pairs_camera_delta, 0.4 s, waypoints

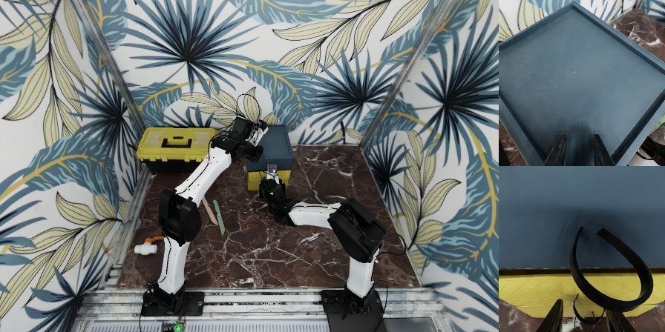R 85 56 951, -6 -50 87, 100 -4 4, 39. L 35 -62 898, 46 -1 89, 77 50 -39, 26. Camera 902, 1 -62 -78

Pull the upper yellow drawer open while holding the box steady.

R: position x=+3 y=-3 z=+3 rotation rx=+0.4 ry=+0.4 rz=-0.5 grip=-4 | L: position x=-1 y=+2 z=+1 rotation rx=+1.0 ry=+1.1 rz=-0.2 grip=+1
